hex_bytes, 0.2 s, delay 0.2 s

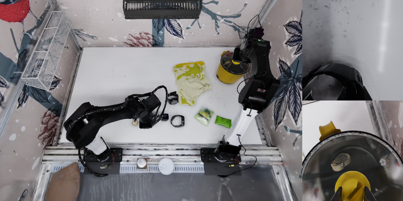R 495 774 664, 13 88 46, 96 0 -27, 28. L -16 894 315, 22 98 0, 1 0 -100, 18. Camera 931, -1 89 46, 100 1 0

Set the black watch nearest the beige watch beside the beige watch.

805803804800800800C4C8007FC804800800800D76
